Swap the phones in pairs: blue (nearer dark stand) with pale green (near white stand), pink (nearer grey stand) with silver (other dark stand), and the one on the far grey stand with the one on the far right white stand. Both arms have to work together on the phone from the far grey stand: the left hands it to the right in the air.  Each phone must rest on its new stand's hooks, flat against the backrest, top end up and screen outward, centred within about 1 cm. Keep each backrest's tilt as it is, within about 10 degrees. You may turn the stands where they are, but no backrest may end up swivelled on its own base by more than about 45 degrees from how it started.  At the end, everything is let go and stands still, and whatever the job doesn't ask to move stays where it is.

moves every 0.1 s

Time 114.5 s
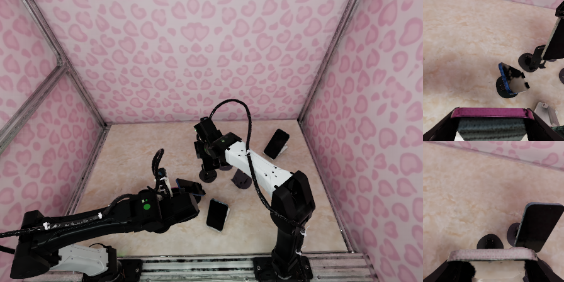C550 R492670384482576563596499528071 L460670331493569572598493517072

R524475489502506504490 L512487515497497501490
R534483487500510506490 L517480521496496502490
R543490484499514506490 L520478526495495503490
R550497482497516506490 L519479526494496504490
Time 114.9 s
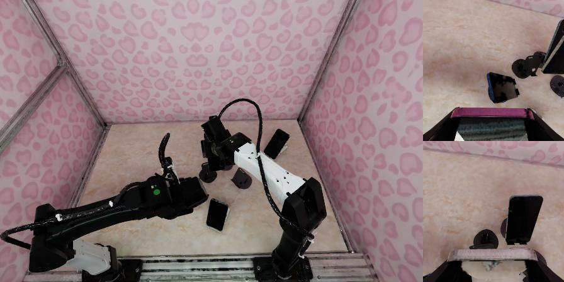C550 R501666381485576563598503519071 L466663338490571570597492522072

R548499483497516506490 L516481525494496505490
R546500483497516506490 L515485525494497505490
R546500482497516506490 L515489525494498505490
R547500481497516506490 L515492527494498505490
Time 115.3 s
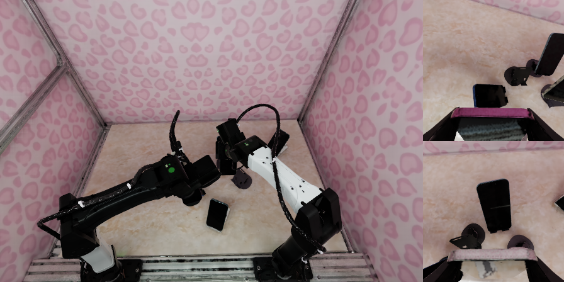C550 R515667377493578562600507503071 L473658347486573567596493527072

R535499485498512505490 L510496519495499505490
R534500485498512505490 L510501517495500505490
R535503484497512505490 L511505515496500505490
R543506481496514506490 L517506519496500504490
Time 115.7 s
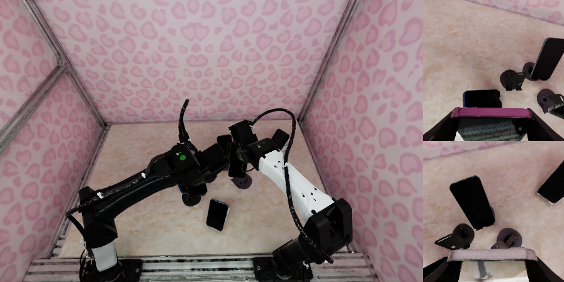C550 R527667374499579561599510488071 L478657353484575565596496529072

R534504483497511505490 L512507515497500503490
R531504483497510506490 L513512513497500503490
R531506483497510506490 L514516511497500503490
R537509480496512507490 L521518514
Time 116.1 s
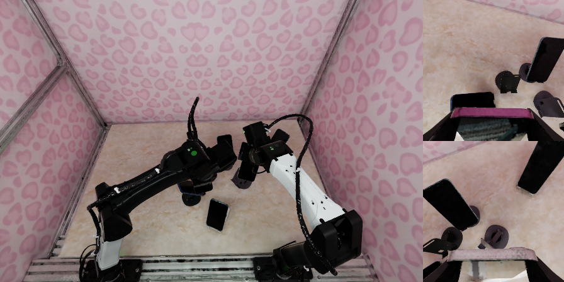C550 R539668370505581558596513474071 L484660357483575564596498529072

R530508483497510506490 L516516511
R525506484497508506490 L512515507
R521506486497507506490 L510511504
R521508486497507506490 L511508504
